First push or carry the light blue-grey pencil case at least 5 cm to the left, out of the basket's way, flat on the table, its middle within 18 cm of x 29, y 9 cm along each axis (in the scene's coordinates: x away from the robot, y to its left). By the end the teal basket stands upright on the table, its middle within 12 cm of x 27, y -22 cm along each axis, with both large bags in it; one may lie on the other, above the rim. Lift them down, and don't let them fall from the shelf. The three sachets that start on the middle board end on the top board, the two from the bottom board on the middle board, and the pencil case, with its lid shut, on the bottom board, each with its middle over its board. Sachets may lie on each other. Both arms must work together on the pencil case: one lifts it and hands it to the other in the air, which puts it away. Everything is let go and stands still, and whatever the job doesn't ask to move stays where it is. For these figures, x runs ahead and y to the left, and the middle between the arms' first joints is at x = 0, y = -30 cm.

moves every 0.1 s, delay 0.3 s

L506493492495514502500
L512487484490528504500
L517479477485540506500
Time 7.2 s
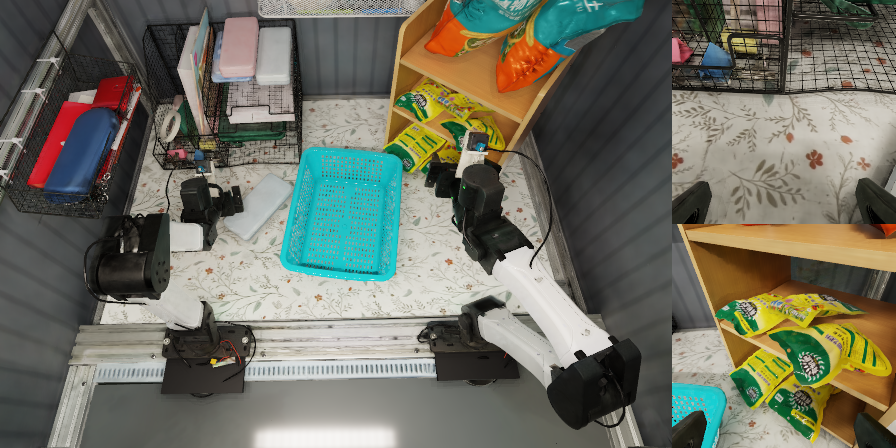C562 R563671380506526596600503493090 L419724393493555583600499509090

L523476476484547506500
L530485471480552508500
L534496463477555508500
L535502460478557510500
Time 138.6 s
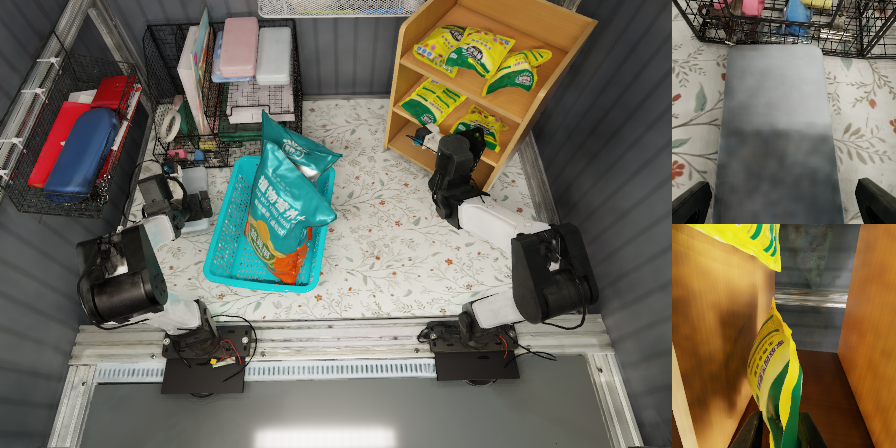C562 R582677403555514582507401512021 L400724384489572568599500516089

R499518508494496501540
R499516505494497501532
R501506503
R503502502
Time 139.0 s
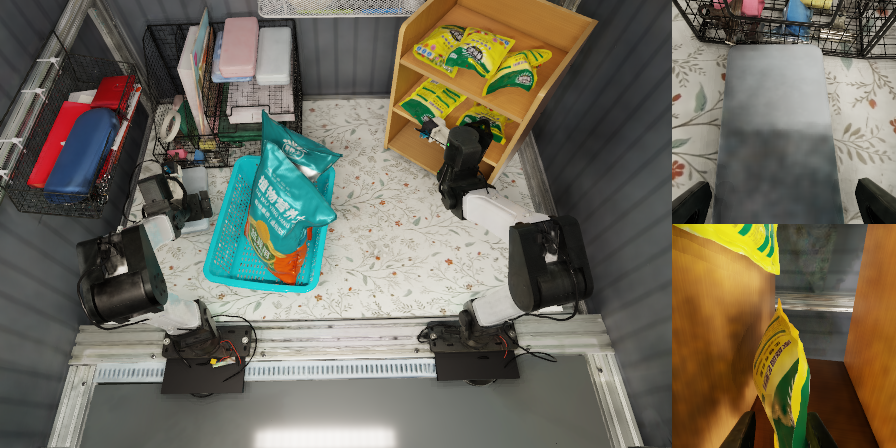C562 R583680407552518583508402516058 L400724384489572568599500516089

R503502502
R503501502
R503501502
R502502501
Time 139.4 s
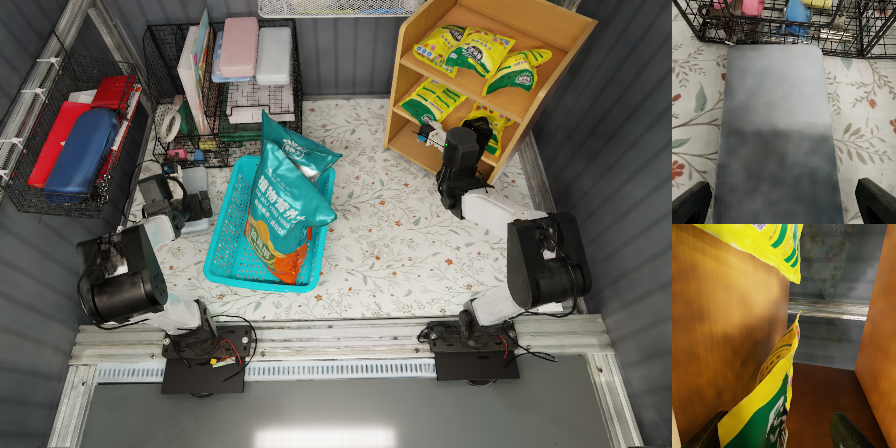C562 R583682407551519584509402517061 L400724384489572568599500516089

R501502501
R501502501
hold
hold
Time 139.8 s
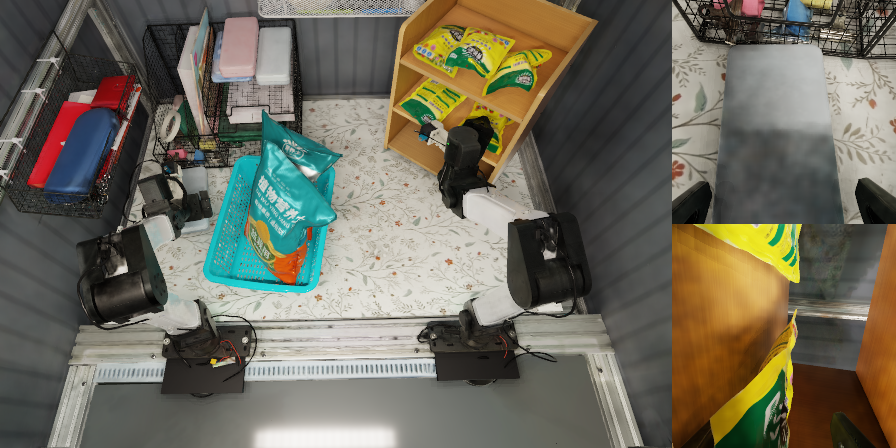C562 R584682407551520584509402517061 L400724384489572568599500516089

hold
hold
hold
hold
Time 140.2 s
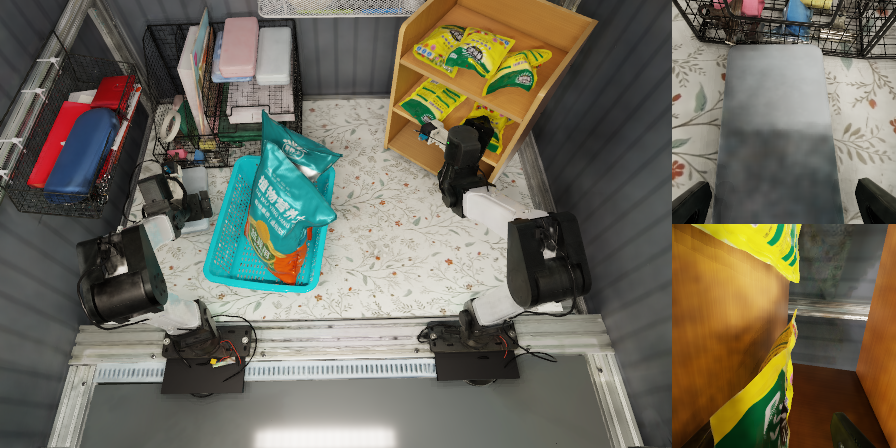C562 R584682408551520584509402517061 L400724384489572568599500516089

R499502499
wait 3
R500501501493500504500 L497501502500499500500
R501501502486500508500 L495502504500498500500
R497500494485500509505 L495502504
R492500483487500509505 L495500504
R486501473492499506500 L495497505
R482502466494499504500 L495496505
R477504462499499501500 L495496505
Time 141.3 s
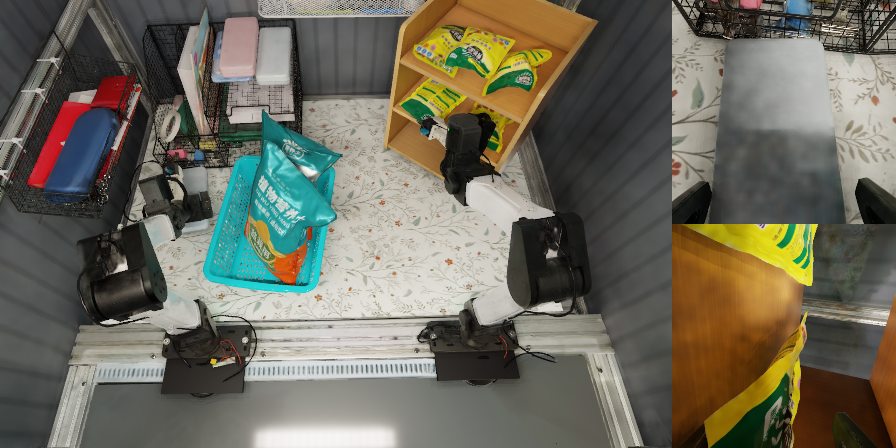C562 R584682408550533580516406529065 L400725384489573567599500516089

R477506459504500498500 L495496505
R477507454508501495500 L496497504
R478499453514502494500 L498497503
R487486469515504497500 L499499501
